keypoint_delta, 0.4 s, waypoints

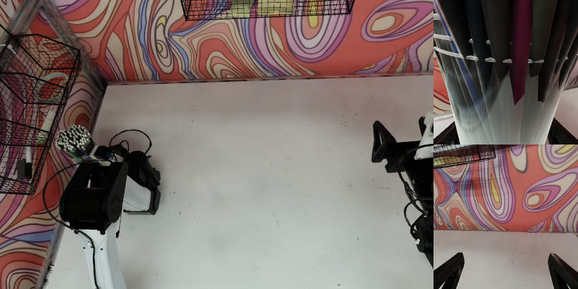R 295 593 362, -10 5 99, 99 13 9, 89. L -454 785 419, -94 4 33, 33 3 94, 86. Camera 846, -12 86 50, 99 13 0

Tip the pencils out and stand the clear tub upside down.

R500500500 L502500502498499490505498513
